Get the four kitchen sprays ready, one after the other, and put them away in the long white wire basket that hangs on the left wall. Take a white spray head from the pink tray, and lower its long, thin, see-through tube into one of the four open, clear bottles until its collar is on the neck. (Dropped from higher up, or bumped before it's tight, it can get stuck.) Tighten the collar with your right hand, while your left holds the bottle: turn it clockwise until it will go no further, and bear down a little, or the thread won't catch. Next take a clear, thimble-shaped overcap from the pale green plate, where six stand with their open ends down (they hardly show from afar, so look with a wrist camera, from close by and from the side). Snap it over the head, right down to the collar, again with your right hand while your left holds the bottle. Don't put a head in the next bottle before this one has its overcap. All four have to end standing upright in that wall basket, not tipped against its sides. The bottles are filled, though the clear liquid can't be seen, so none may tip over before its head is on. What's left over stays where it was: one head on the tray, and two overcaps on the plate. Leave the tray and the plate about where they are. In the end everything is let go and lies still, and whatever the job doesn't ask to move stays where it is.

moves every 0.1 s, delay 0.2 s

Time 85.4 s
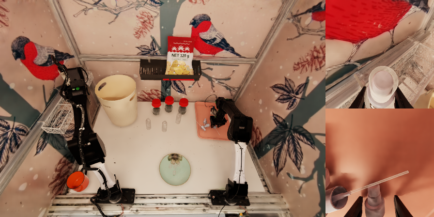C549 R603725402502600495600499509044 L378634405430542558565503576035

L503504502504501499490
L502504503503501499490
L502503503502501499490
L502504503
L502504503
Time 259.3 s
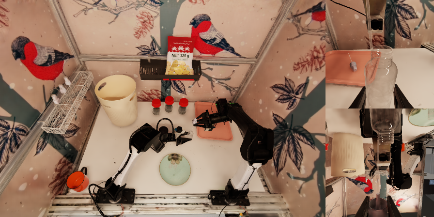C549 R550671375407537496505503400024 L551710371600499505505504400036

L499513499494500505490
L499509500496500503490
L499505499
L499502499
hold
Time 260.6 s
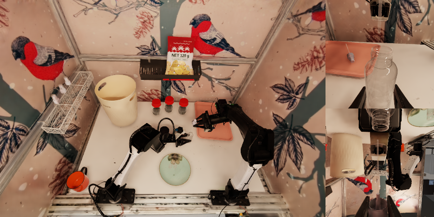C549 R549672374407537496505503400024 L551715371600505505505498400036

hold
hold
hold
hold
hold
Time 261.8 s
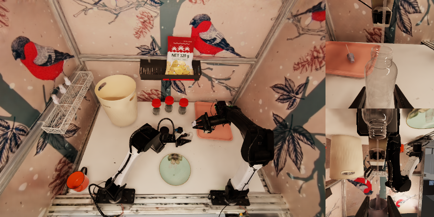C549 R549675373407537496505502400024 L550715371600504505505498400036

R502530505
R502529506
R502524507
R502523506
R502522506
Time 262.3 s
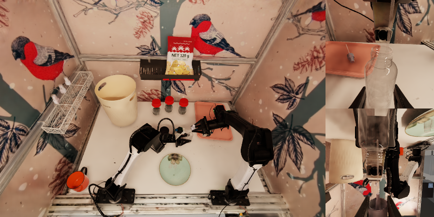C549 R549682372407537496505503400024 L550715371600504505505498400036

R502522504
R502522504
R502521504
R502521504
R502521504
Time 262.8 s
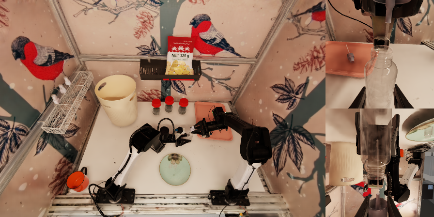C549 R549687372407537496506504400024 L550715371600504505505498400036

R502519503
R502516503
R502513503
R502512502
R502512502
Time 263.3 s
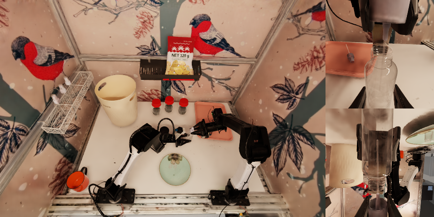C549 R549690373407537496506504400024 L550715371600504505505498400036

R502512502
R502510502
R502505501
R502501501
hold
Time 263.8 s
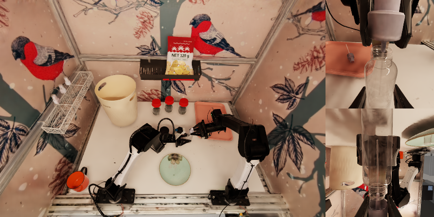C549 R549693373407537495506503400024 L550715371600504505505498400036

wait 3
R498502500
R497504500
R497505500
R497504500
R497502500
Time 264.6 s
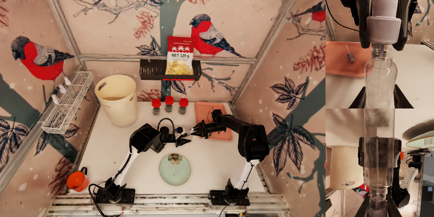C549 R549694373407537496506504400024 L550715371600504505505498400036

R497502500
R497502499
R497502499
R498501499
hold
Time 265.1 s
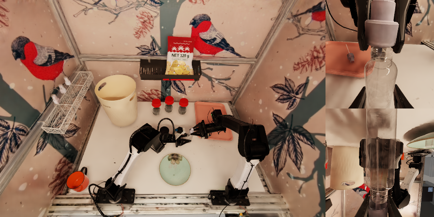C549 R549694374407537497505505400024 L550715371600504505505498400036

hold
hold
hold
R499501499
R499502499
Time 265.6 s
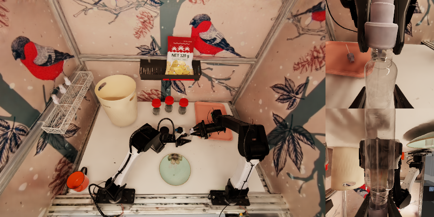C549 R549695374407537497505503400024 L550715371600504505505498400036

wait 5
R501500501
hold
hold
hold
R501498501
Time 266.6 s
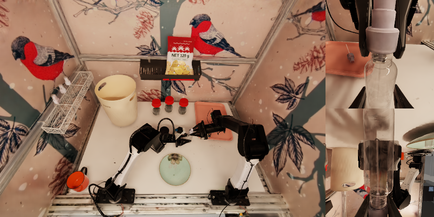C549 R549696374407537496505503400024 L550715371600504505505498400036

R501498501
R501498501
R500498501
R500498501
R500498501
R500498501
R500498501
R500498501
R500498501
R500498501
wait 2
R500502500499500500490
R500505500
R500508500497500500490
R500511500496500500490
R500514500495500500490
R500512499496500500490
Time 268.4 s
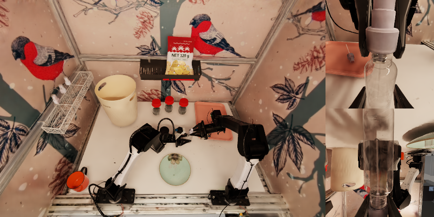C549 R549696374407537496505502400024 L550715371600504505505498400036

R500510499497500500490 L501497501
R500508499 L501495501
R500507499 L501495501
R500507499 L501495501
R500507499 L501495501
R501507499 L501495501
R500507499 L501495501
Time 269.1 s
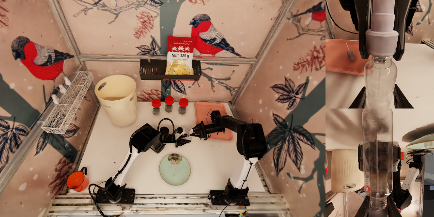C549 R549697374407536495505500400024 L550716371600506505505497400036

R500506499 L501494501
R500505498 L501494501
R500505499 L501494501
R500505499 L501493501
R500486500502499498490 L501494501
R500468501505499499490 L501494501
R500468501505499499490 L501494501
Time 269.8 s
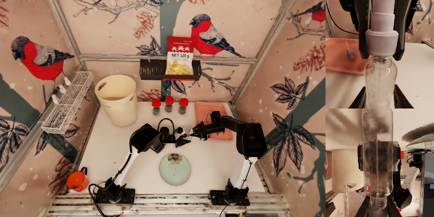C549 R549698374407535495505499400024 L550717371600506505506496400036

R500472501505500500490 L500497500
R500479500505500500490 L499502498
R500485500505500501490 L499504498498501502490
R500488500505500501490 L499505497498501502490
R500490500505500501490 L499505498498501502490
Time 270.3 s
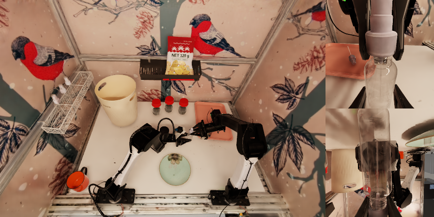C549 R549695374407537494506499400024 L551714372600503506506499400036

R500490500505500501490 L499505497498501502490
R500490500505500501490 L499504498498501502490
R499489500505500501490 L499504498
R499488500504500502490 L499503498
R499487500504500502490 L500502498
R499487500504500502490 L500501498
R499487500504500502490
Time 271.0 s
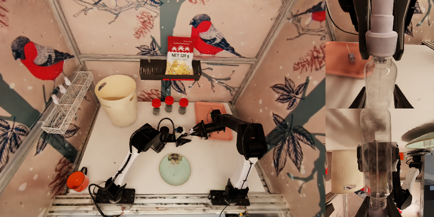C549 R549696374408538494506499400024 L551715371600504505505498400036

R499487500504500502490
R499489500503500502490
R499492501
R499495501
R499498500
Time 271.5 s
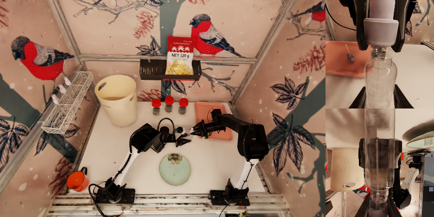C549 R549694374408538496506503400024 L551715371600505504505497400036

L500498502
L500498502
L500498502
L500498502
L500498502
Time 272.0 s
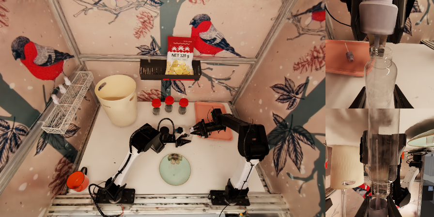C549 R549693374407537496506504400024 L550715370600505504504497400036

L500498502
L500498502
L500498501
L500499501
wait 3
R500504499
R499506498
R498509497
R498510497
R498509497
R499506498
R500506499
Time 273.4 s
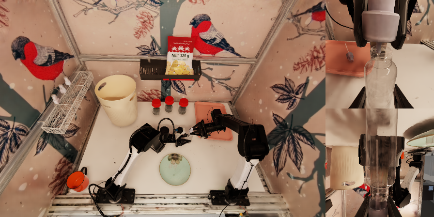C549 R548694374407537496506503400024 L550715370600505504504497400036

R500506498
R500506498
R500505498
R500503499
hold
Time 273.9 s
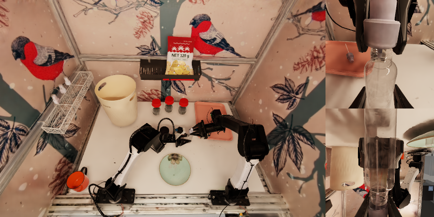C549 R548695374407537496506503400024 L550715371600505504504498400036

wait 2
R501501500
R503502501
R503502501
R502502501
R502501501
R502502501
R502502501
R503502501
R502501501
hold
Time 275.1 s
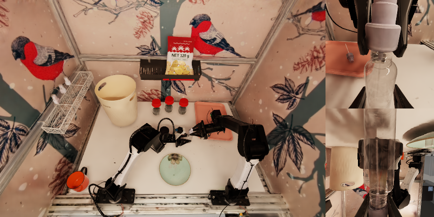C549 R548695373407537496506503400024 L550715371600505504504498400036

R501499502
R501498502
R501498502
hold
hold
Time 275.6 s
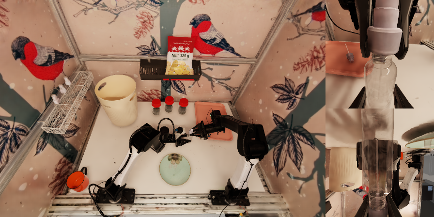C549 R548696373407537495506502400024 L550715371600505504504498400036

hold
hold
hold
R501500501
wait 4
R500504500499500500490
R500507500498500500490
R500510500497500500490
R500510500496500500490
R499512499496500499490
R499513498496500499490
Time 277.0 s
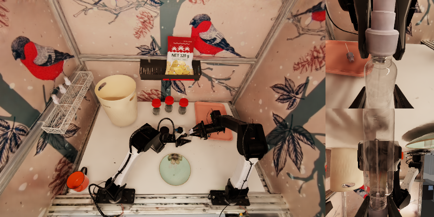C549 R549696374407536495506501400024 L550715371600505505505497400036

R499512498497500499490 L501498499
R499511497497500498490 L501497499
R499511497497499498490 L500497500
R499511497498499497490 L500497500
R499511497498499497490 L500497500
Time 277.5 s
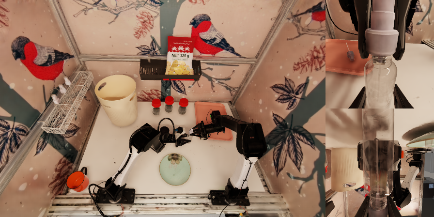C549 R549697374406535495506500400024 L550716371600506505505496400036

R500511497498500497490 L501497500
R501511498498500497490 L500497500
R501510498498500497490 L500497500
R501509498499500497490 L501496500
R500507498 L501495500
R500507498 L501495500
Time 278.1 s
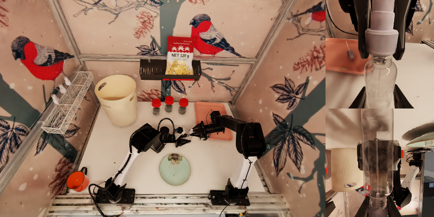C549 R549698374406534494506499400024 L550716371600506505505496400036

R501507498 L501495500
R501488499502500498490 L501495500
R502469500505500498490 L501495500
R502469500505500498490 L501495500
R502472500506500498490 L500496500
R501479501506500500490 L499504499
R500484501505500501490 L499510498496500504490
R499487501505500502490 L499510498496500504490
